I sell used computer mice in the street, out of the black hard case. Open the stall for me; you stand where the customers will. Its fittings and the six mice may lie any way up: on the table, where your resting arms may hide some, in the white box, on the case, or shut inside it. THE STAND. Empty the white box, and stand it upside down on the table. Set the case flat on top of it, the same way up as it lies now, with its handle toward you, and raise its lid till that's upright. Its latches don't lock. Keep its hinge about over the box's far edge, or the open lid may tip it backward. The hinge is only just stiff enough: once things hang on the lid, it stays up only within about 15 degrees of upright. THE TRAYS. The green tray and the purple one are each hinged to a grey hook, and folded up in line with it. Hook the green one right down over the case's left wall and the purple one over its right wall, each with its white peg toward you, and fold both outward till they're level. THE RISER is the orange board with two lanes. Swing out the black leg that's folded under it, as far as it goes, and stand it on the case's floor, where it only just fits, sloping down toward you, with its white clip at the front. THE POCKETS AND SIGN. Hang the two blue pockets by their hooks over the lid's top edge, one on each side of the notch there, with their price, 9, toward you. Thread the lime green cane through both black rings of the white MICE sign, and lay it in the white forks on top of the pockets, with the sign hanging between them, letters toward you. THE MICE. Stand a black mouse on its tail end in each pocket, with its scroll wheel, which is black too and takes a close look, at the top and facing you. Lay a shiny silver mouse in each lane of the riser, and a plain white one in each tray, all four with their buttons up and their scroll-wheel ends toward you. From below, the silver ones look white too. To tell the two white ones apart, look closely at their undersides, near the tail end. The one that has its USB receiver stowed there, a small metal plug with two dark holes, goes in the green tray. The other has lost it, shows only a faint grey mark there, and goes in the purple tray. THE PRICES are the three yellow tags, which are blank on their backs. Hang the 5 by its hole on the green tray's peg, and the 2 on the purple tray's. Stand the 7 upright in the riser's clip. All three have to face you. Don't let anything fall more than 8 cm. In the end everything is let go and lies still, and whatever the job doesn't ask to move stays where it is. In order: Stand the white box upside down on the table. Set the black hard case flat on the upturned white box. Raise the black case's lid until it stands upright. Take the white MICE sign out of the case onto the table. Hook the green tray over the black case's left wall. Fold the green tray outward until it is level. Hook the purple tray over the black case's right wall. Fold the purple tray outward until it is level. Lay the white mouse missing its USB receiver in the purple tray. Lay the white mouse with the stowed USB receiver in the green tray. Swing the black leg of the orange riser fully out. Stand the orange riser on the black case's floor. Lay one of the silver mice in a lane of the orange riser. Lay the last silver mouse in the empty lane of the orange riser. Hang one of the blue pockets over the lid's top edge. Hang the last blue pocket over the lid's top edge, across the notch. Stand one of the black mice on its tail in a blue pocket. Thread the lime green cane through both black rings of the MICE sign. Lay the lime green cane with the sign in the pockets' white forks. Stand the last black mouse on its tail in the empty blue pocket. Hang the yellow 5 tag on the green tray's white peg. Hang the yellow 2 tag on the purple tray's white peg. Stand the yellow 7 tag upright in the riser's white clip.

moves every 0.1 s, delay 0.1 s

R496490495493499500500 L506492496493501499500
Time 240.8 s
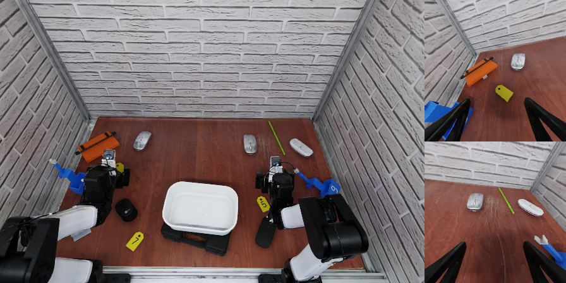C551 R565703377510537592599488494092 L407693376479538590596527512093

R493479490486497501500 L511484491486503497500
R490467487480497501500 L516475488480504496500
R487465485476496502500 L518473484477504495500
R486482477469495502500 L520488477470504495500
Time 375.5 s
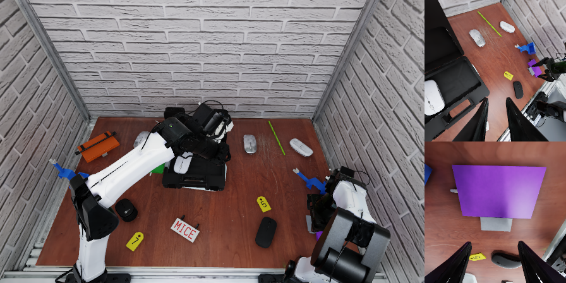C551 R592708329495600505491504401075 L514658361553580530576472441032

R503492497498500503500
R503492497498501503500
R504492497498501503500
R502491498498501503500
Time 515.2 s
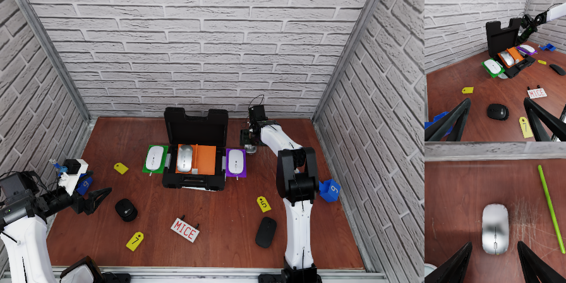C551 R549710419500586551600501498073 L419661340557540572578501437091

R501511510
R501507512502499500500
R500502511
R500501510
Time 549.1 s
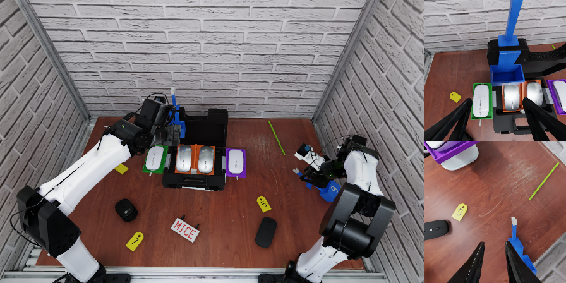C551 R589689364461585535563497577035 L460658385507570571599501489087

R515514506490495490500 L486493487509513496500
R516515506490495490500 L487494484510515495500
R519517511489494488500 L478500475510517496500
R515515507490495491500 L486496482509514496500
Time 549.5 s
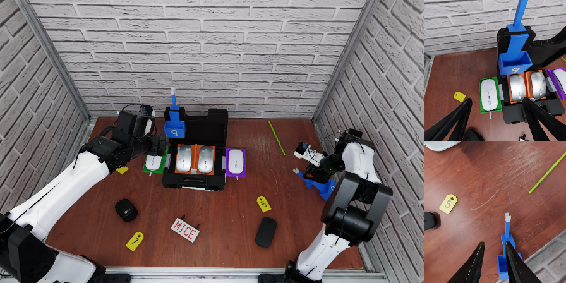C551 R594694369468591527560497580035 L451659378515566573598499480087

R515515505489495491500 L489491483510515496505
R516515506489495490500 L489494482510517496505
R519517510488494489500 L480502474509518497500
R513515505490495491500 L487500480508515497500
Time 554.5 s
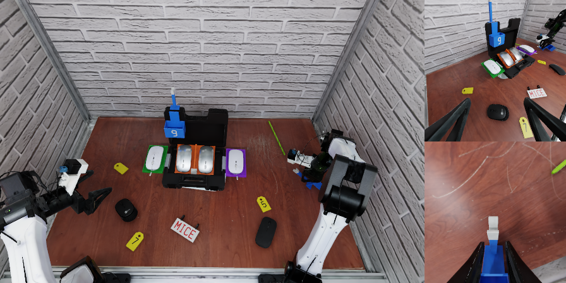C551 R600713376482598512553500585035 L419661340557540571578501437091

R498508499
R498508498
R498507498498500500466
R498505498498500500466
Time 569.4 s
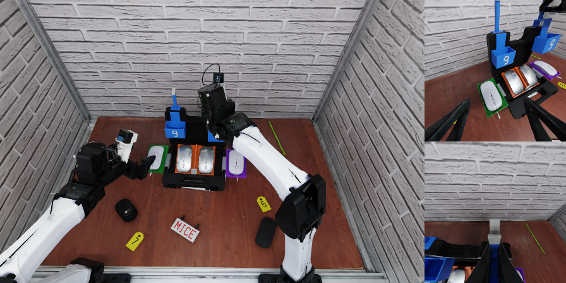C551 R509638404504539592600498497010 L447663370543538582588502453091

R499490506507502503491 L519486542512477495500
R499490506507502503491 L519483542513477494500
R499490507506502503491 L520478541514477493500
R499490507506501503491 L520476538515478493500
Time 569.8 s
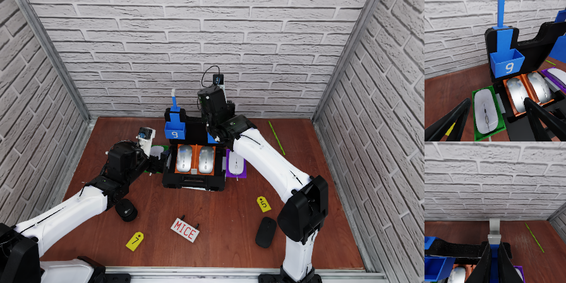C551 R509638403504538592600497496010 L456668380531536588594504466091

R499490507506501503491 L512475529513482493500
R499490507506501503491 L508477525512483494500
R499491506505501503491 L507478522511485494500
R499491505504501502491 L510481521510487494500
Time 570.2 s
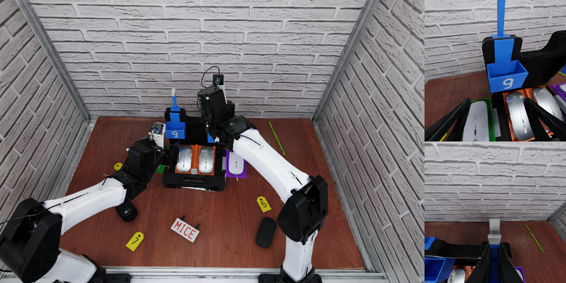C551 R509638404505537593600498496010 L462667387519529594598504479091

R499491504504500502491 L510485517508489495500
R499491504504500503491 L507486515507490495500
R499491504504500503491 L506485513507491495500
R499492503503500503491 L507486512507492495500
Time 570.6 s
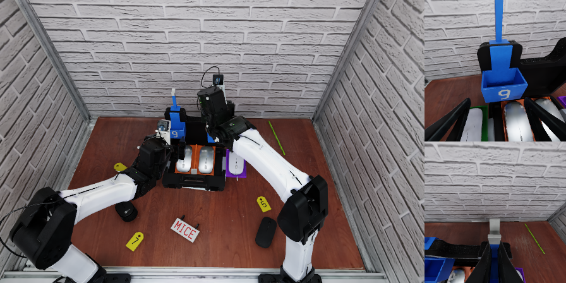C551 R509638404505536593600497496010 L466667391513526596599504486091

R498492503503500502491 L507488511506493496500
R498492502503500502491 L508489511506493496500
R499492501502500502491 L507489510505493496500
R500492501 L505488508505494496500
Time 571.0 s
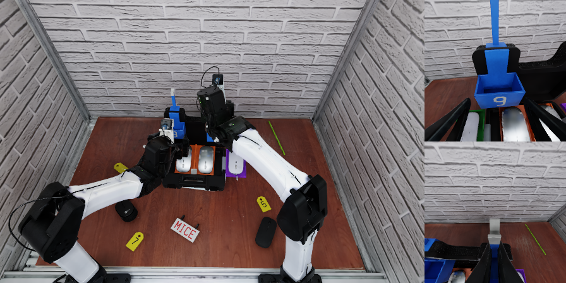C551 R509638405505536593600498496010 L468667394509524597599504490091

R500492500 L503488506505495496500
R500492500 L501489505505496496500
R500493500 L502489504504497497500
R500493500 L502490504504497497500
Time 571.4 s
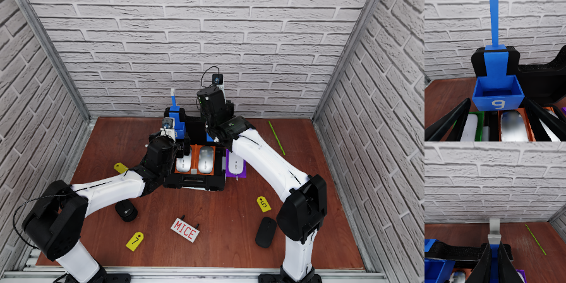C551 R509638405505535593600498496010 L468666394508523597600503492091

R500494499 L502491504503497497500
R500496499 L502492503503497497500
L501494502502498498500
L500497501
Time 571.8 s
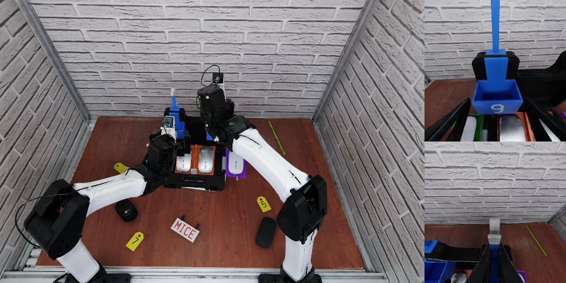C551 R508636405504534594600499496010 L469665395506520598600501494091

hold
hold
hold
hold
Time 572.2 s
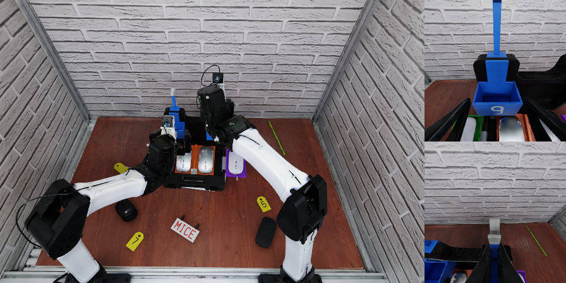C551 R508637405504534594600499496010 L468664395505519598600500495091

L499498485
L498495471
L497496471
L485490469498504501500
L472488471497508502500
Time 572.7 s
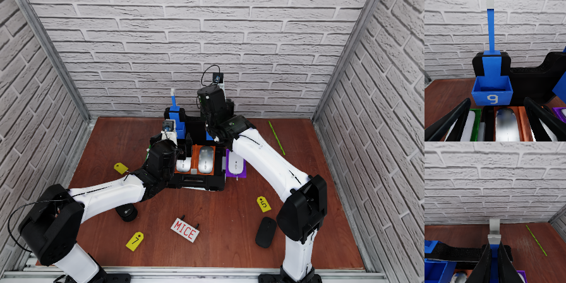C551 R508637405504534594600499496010 L470662390507518598600500493091

L472494473495509503500
L469494477494512504500
L470498480492517507500
L471507481491518509500
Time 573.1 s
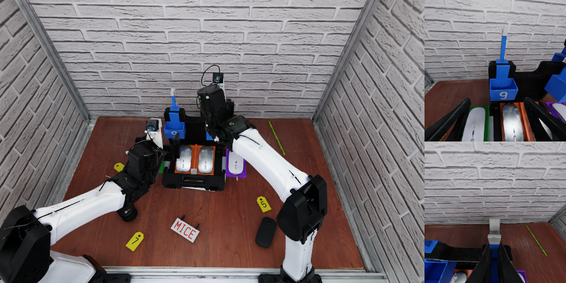C551 R508637405504534594600499496010 L461654383513518598599497487091

L471507478490520509500
L475508474490523509500
L477511473489523508500
L477513468490523508500
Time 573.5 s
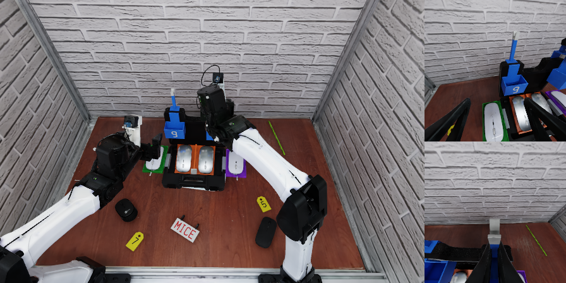C551 R508637405504535594600499496010 L448650380524523594597500475091

L480515463490524507500
L478515460490524507500
L480517456491523506500
L483519453491522505500
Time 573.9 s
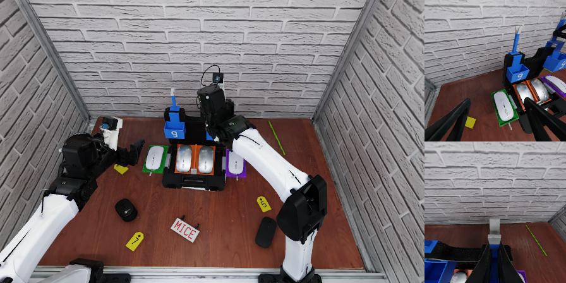C551 R508637405504535594600499496010 L435650373535530589593503462091

L486519451492522504500
L496517461493518502500
L498520460494516501500
L497521457495515501500
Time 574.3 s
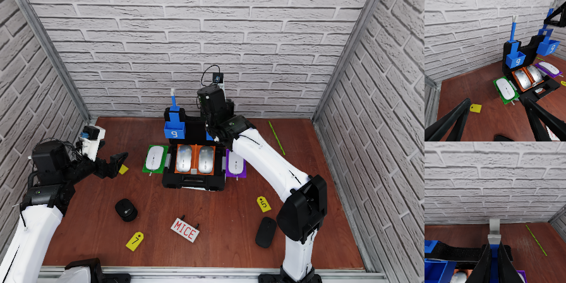C551 R508637405504535594600499496010 L427652363544536582588504452091

L491522453496513501500
L496520460496512500500
L503521464495513499500
L504521467495512498500
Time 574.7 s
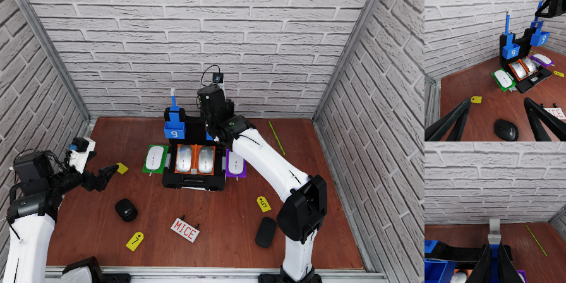C551 R508637405504535594600499496010 L421654354548538579585505447091

L502519469496510498500
L504516471497509498500
L507513474498509498500
L508510477499508497500
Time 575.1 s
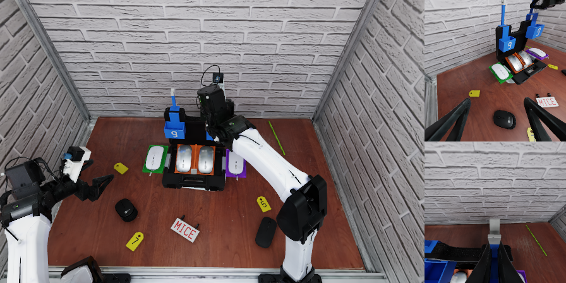C551 R508637405504535594600499496010 L418658348551541576582504443091

L507508479499507497500
L507507480499506497500
L507506481499506497500
L507505482499506496500
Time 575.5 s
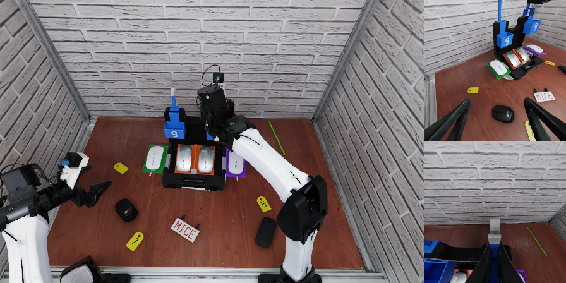C551 R509636405504534594600499496010 L417660345552542574581504441091

L508503485500506496500
L509501488500505496500
L510498490501505496500
L509497492501504496500
